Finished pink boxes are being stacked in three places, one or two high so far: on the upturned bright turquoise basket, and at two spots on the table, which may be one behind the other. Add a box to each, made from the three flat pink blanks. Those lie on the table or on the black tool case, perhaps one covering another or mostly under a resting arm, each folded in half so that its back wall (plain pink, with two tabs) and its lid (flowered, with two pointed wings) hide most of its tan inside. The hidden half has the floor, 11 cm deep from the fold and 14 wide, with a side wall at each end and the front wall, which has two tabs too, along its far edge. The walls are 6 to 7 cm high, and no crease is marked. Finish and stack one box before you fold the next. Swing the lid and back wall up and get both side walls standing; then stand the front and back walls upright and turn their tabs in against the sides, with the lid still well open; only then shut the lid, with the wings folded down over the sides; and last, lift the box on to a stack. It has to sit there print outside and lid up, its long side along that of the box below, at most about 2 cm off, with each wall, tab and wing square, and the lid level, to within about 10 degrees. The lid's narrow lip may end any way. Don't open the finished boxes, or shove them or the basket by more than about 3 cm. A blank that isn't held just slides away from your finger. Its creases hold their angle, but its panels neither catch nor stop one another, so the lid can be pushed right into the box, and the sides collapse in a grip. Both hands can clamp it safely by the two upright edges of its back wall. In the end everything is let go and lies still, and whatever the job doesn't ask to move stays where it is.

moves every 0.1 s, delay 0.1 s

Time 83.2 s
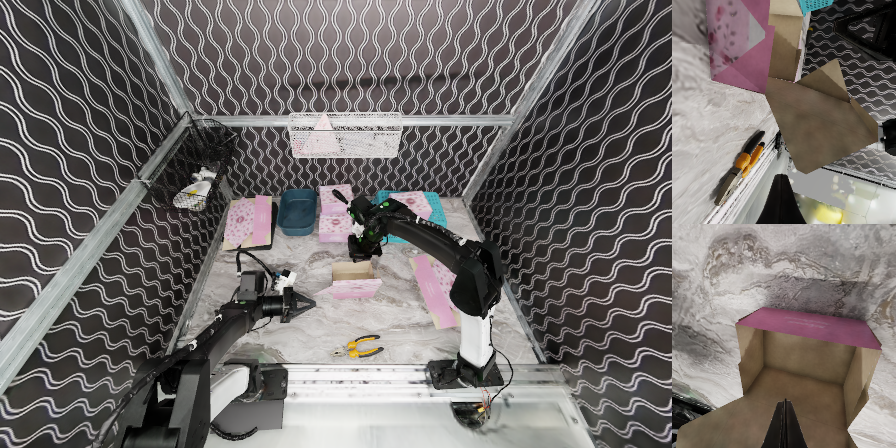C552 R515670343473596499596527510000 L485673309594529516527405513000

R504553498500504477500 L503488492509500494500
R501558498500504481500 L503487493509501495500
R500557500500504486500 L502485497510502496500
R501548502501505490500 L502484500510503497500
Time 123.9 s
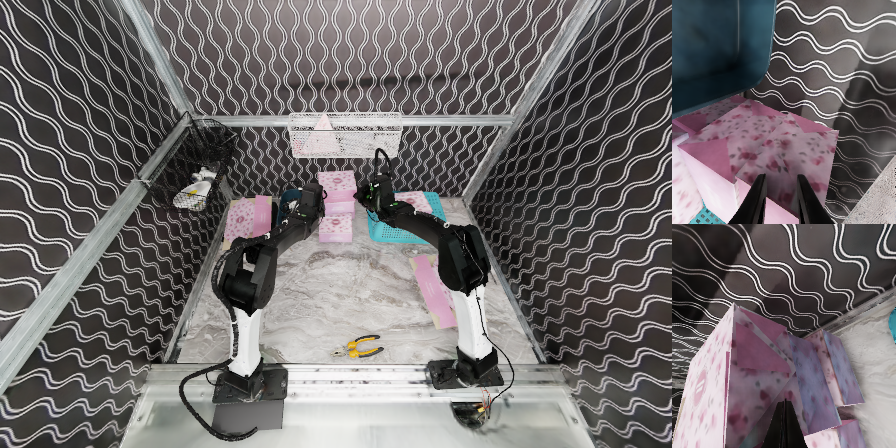C552 R522658416466543584568573490000 L483658410505541591483410541024

R480487487504493503500 L521492497505508499500
R480487487504493503500 L521493496504507499500
R480487487504493504500 L521493496504507499500
R480487487503493503500 L521493496504507499500
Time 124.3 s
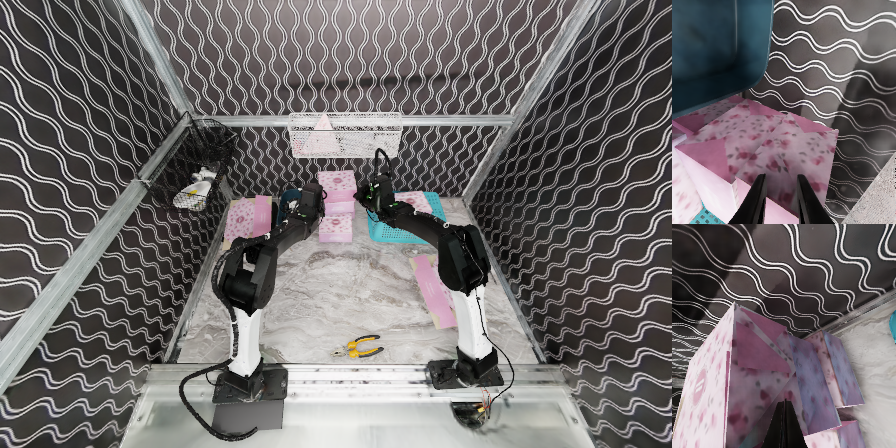C552 R522658416466542584568573491000 L483657410505540592484410540024

R480487487503494503500 L521493496504507499500
R480487487503494503500 L521493496503507498500
R480487487503494503500 L521493496503507498500
R481487487503493503500 L521493496503507498500
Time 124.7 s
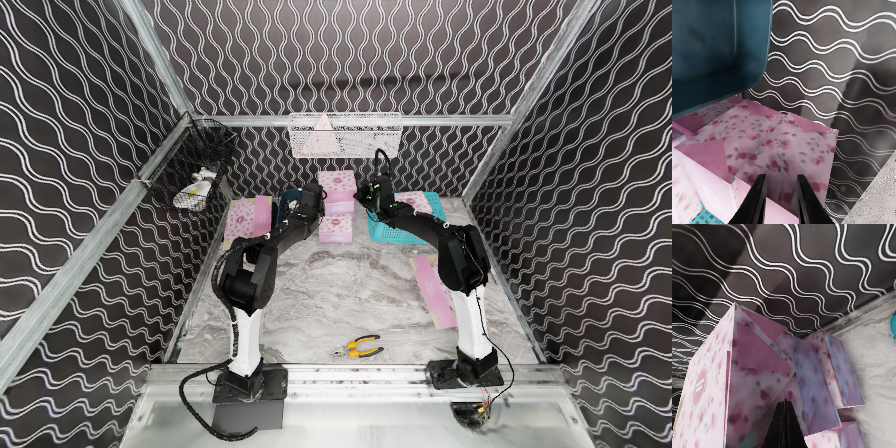C552 R522658416466542584568573491000 L483657410505540592484410540024

R481487487503493504500 L521493496503507498500
R484480482503493504500 L523487491503507498500
R487474477502493504500 L525481486503507498500
R487471477502494503500 L526478485503507498500
R486468479503494504500 L525474485503507498500
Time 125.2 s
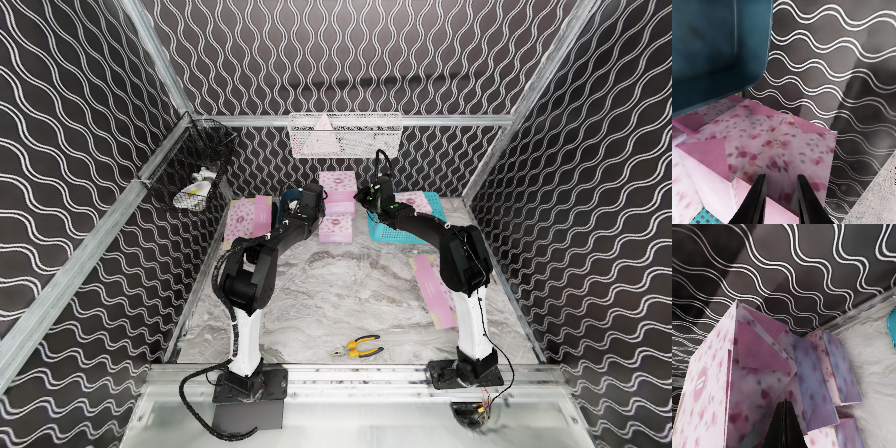C552 R522658415466543584568572491000 L483657409505540592484410540024

R485468479504495504500 L524475483503508498500
R485472476504495504500 L524479481502509498500
R487476469503496504500 L524483474502510498500
R489479464503497504500 L525486469502511498500
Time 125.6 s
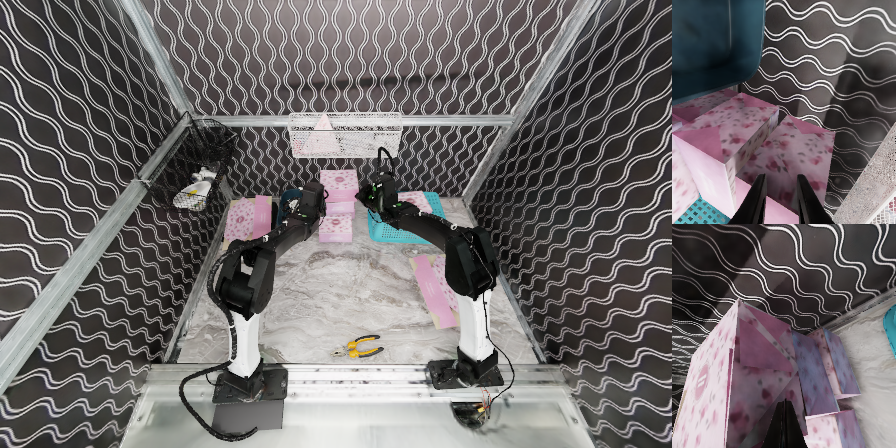C552 R523654411466542584569572491000 L484654407505539592484409539024

R491478459504499505500 L525486464502512498500
R493474457505501506500 L526483462504513498500
R496471455506503508500 L527480459505514497500
R498470455507505508500 L527479457505515497500
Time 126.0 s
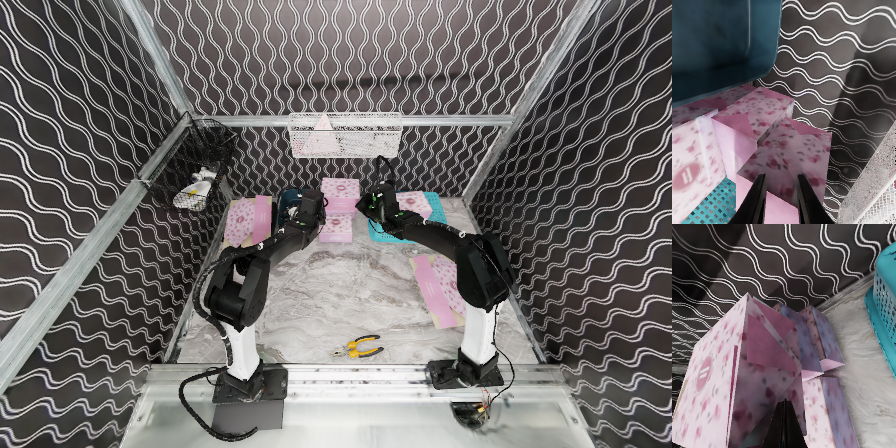C552 R522656399467546582571570489000 L486655397509541591487410542024

R505473471507506508500 L517481469505510498500
R524480479505512506500 L494484474505503499500
R534487481504516504500 L482488475504500500500
R536492481502517502500 L481491475503499501500
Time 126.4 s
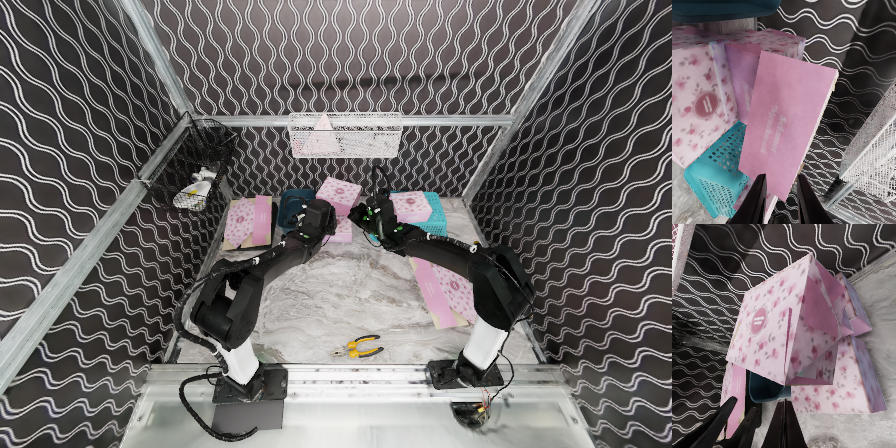C552 R515651384460541582567574496000 L497652385527539588490410543024

R532490476503517502500 L484488473504499501500
R531488473504517503500 L486487471505500501500
R534493475503517502500 L487491471504500502500
R535493474502518502500 L487492470504500502500
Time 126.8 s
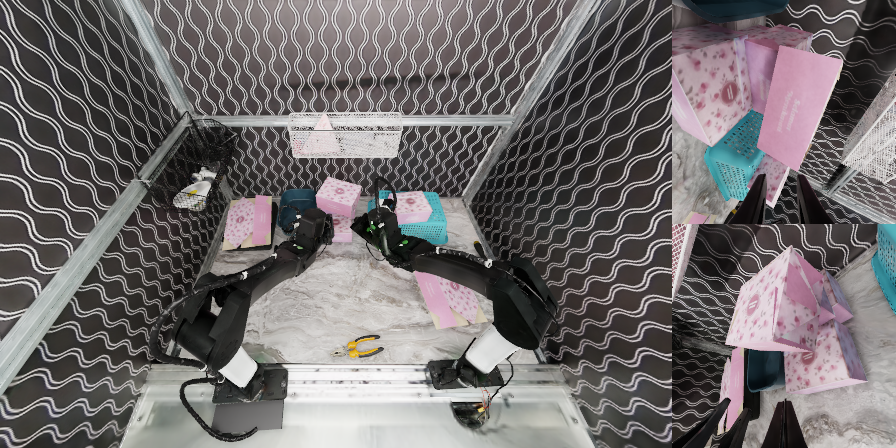C552 R517650372464541584567574492000 L496652375531539587491410544024

R535493473502519502500 L487491470504500502500
R535496474502518502500 L487494471503499502500
R535504472501518501500 L488497470503500502500
R536511472500519500500 L489503470503500502500
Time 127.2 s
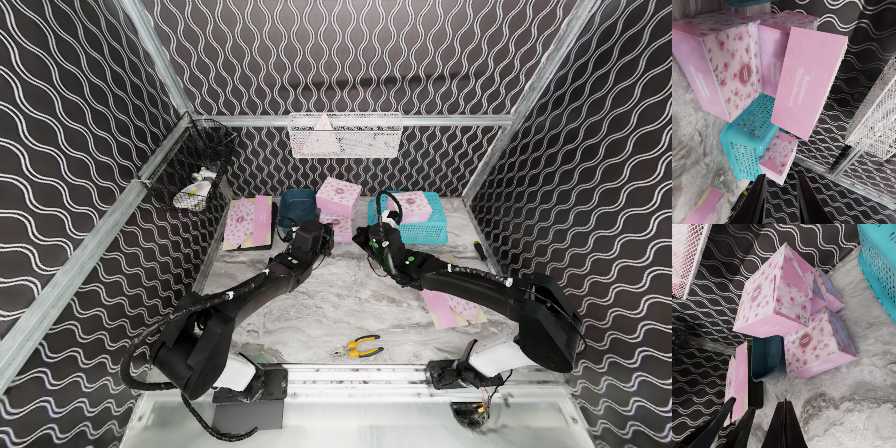C552 R518648360468538587564576490000 L497651364536538585494410543024

R535513476500519500500 L488507473502499502500
R534518476500519500500 L489511475503499502500
R535521477501519500500 L489512477504499501500
R535524477501519500500 L488515478504498501500
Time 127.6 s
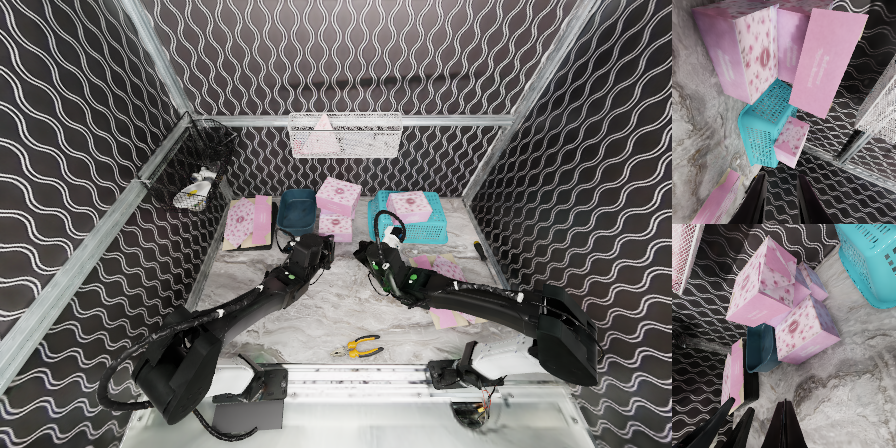C552 R520652349473539588563576485000 L499655354540539583497410544024

R534526479501519501500 L488517479504498501500
R533526482502519502500 L489517482505498500500
R532528482503519502500 L489518482505497499500
R531530483503518502500 L489519484506497499500
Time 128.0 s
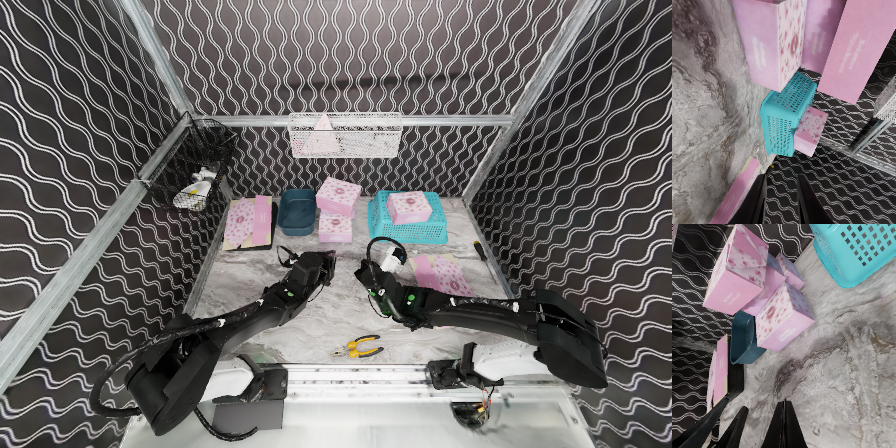C552 R522662338478542588563575480000 L500664345545541580500411546024

R529532486503518502500 L490519487506496499500
R528535489503518501500 L489519490506495499500
R527537490504518501500 L489524493505494499500
R527537491504517501500 L487528494505494499500
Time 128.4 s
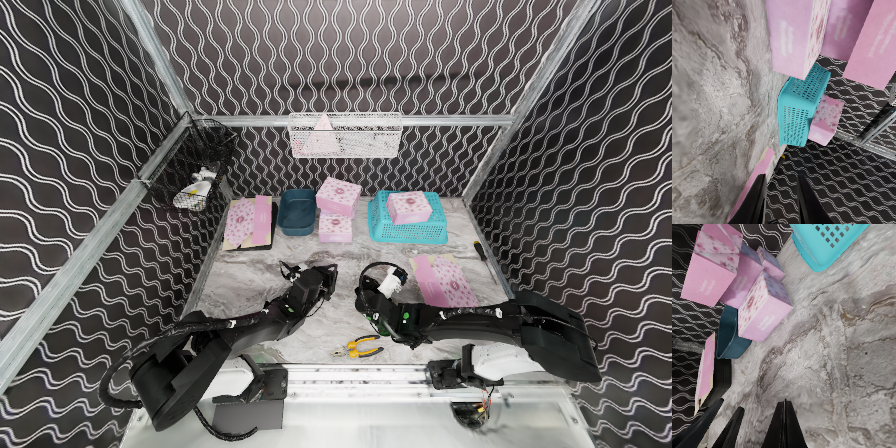C552 R523673329483543589561575476000 L501673337549540578502410544024

R526530496505516501500 L486522497505493498500
R526524500506515502500 L486518500505492498500
R524518504506514502500 L487511503507492497500
R523515505506513501500 L486511504506492497500
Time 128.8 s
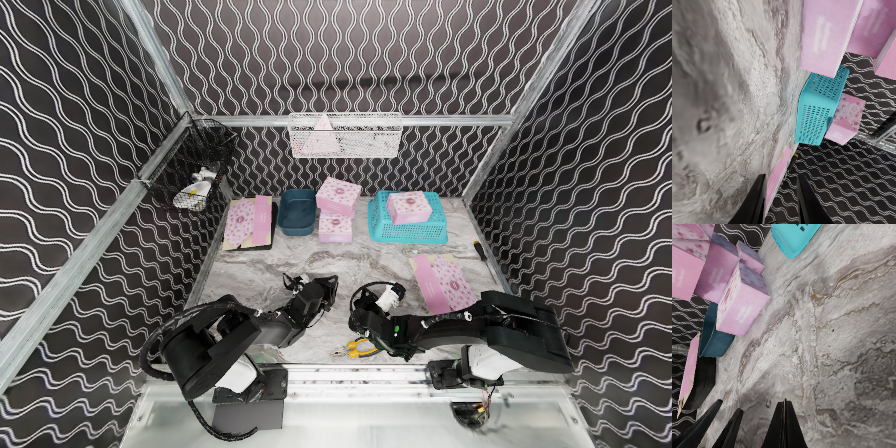C552 R523684324487544589559575472000 L502684333550541576504411545024

R523508507506512500500 L483505505505491498500
R523506508506511499500 L483501506505491498500
R523505509506510498500 L484500507505491498500
R524507509506510497500 L483507505503492499500
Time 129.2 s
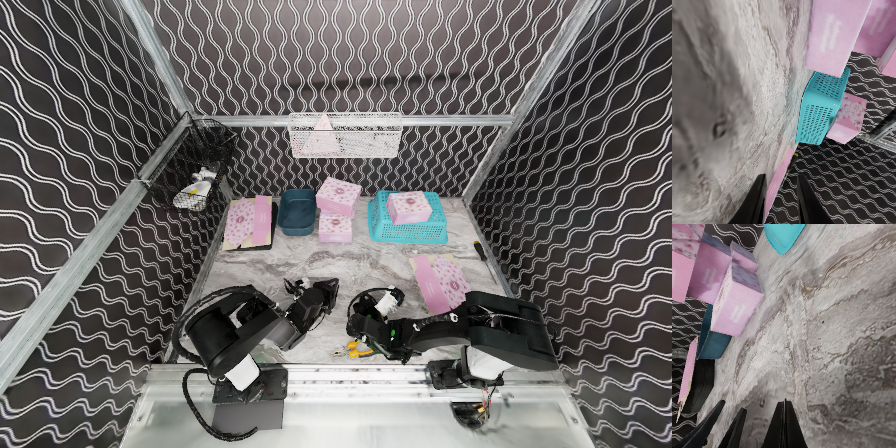C552 R523687324488543590556577471000 L502687333551538577502410543024

R524506509505510497500 L481509504502492500500
R525505509505509497500 L481506504503492500500
R525504509505509497500 L482504505503492500500
R526505508505509496500 L482505505503492500500
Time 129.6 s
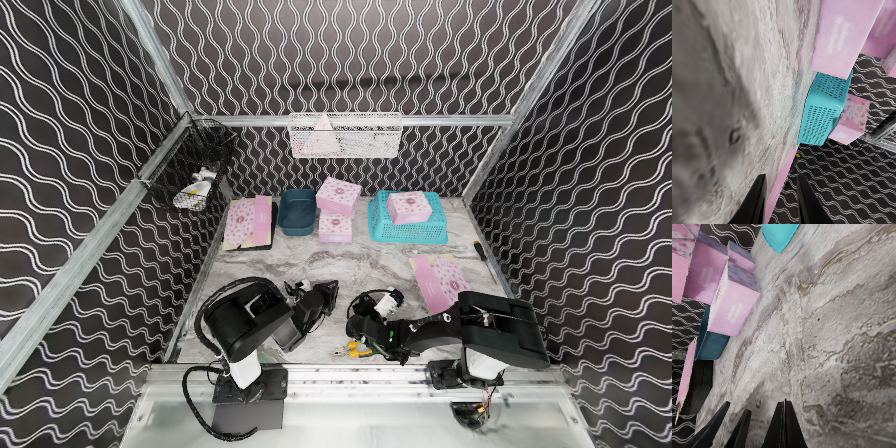C552 R523689324488543590555578471000 L502691332551537577502410543024

R526506508505509495500 L482505505502492500500
R525504508505509496500 L481503504502492500500
R525502509505509496500 L482500504502492500500
R525500509505509496500 L482498505502492501500
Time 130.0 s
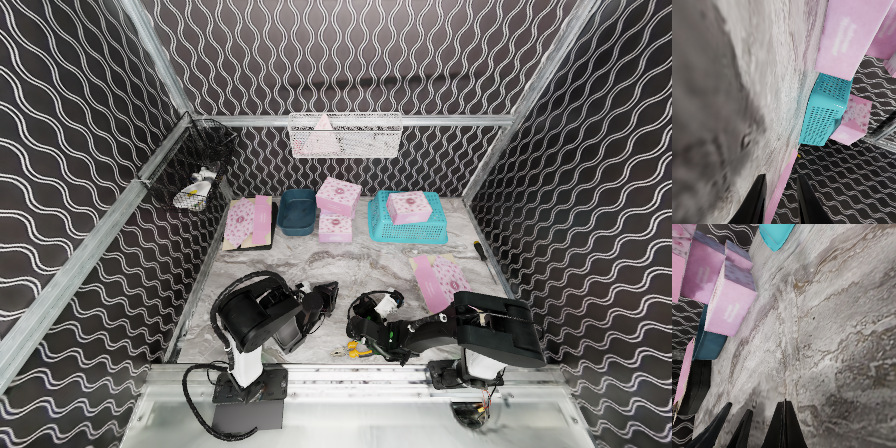C552 R523691323488543590555578470000 L502693332551537578501409542024

R525500509505509496500 L482500505501492501500
R525500509505509495500 L482501505501492502500
R522500508505508496500 L482501505501492502500
R516499507504506497500 L484501504501493501500
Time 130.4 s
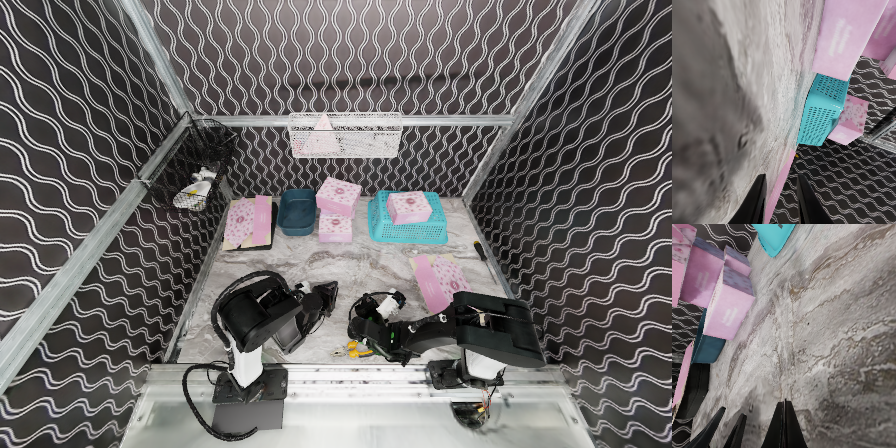C552 R526691324491541591555578470000 L501692332550536579500409541024

R512499505503505497500 L488500503500495501500
R506499503502503498500 L492500503500496500500
R502499501 L496500502
hold
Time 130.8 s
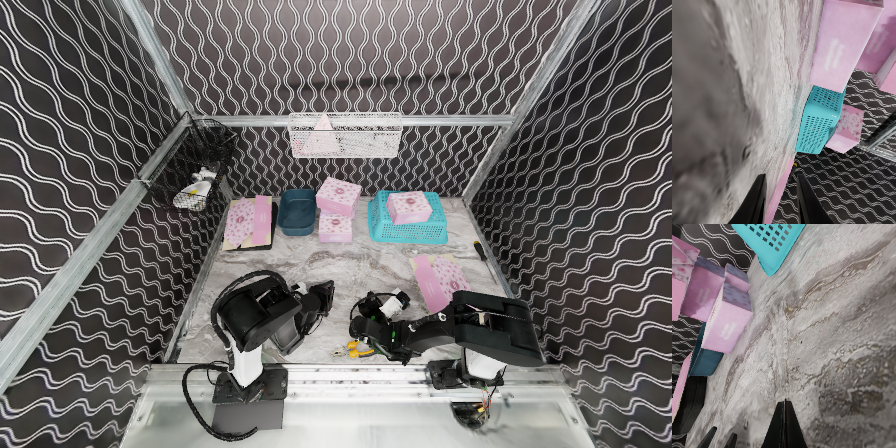C552 R529691325496539592556577470000 L498693333546536581499409541024

hold
R498500500
R498499500
R497499500
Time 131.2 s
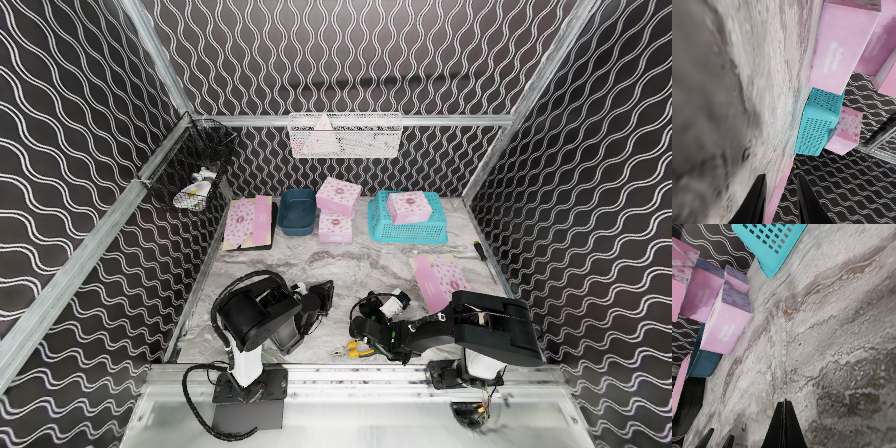C552 R530691325497538592557577470000 L498692333545536582499409541024

R497499500
R497499500
R497499500
R498500500
hold
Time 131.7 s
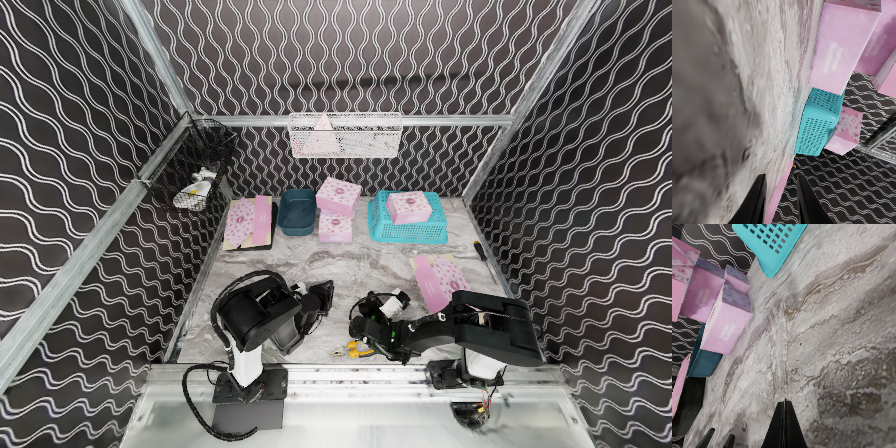C552 R529691325497538592556577470000 L498693333545536582499409541024

hold
hold
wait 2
R493491501502492498500 L497486510504500500512
R488482502505485495500 L493473521508499501512
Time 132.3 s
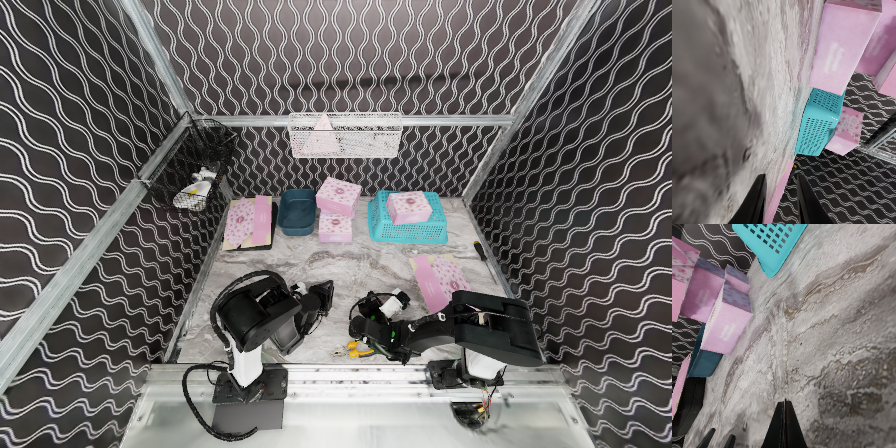C552 R529691325496538592557577470000 L497692333545536582499409541027

R491481501507482494500 L492462529510499502518
R495481500507481494500 L497460531510500503512
R496483500507482495500 L501463529509502504507
R495485500506485497500 L502477521505503505500
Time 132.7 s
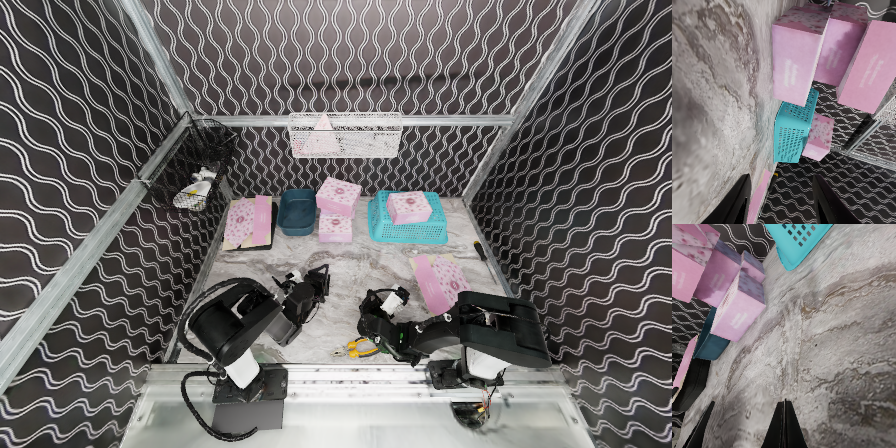C552 R529688326485535592567573484000 L494678344542525587494405530047

R494485499506485498500 L501481522504502505512
R495485498506484498500 L501480526505502505512
R497485497507483498500 L501472532507502504506
R497485498506485499500 L502474528507502503500
